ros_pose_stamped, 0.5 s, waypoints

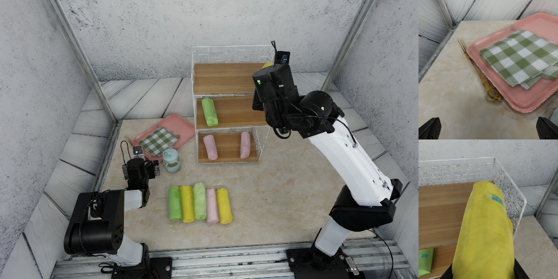R 367 -127 468, 92 -20 -33, -21 -98 -1, 44. L 393 348 85, 87 21 -44, 19 -98 -10, 93. Camera -117 77 830, 64 -3 -76, -6 -100 0
right_pose: {position: {x: 0.3666, y: -0.1268, z: 0.4683}, orientation: {x: 0.811, y: -0.088, z: 0.575, w: 0.059}}
right_gripper: {position: 0.0439}
left_pose: {position: {x: 0.3926, y: 0.3477, z: 0.0848}, orientation: {x: -0.847, y: -0.054, z: -0.520, w: 0.092}}
left_gripper: {position: 0.0926}

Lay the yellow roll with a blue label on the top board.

right_pose: {position: {x: 0.4478, y: -0.1206, z: 0.4466}, orientation: {x: 0.818, y: -0.069, z: 0.568, w: 0.057}}
right_gripper: {position: 0.0000}
left_pose: {position: {x: 0.3927, y: 0.3478, z: 0.0849}, orientation: {x: -0.847, y: -0.054, z: -0.520, w: 0.092}}
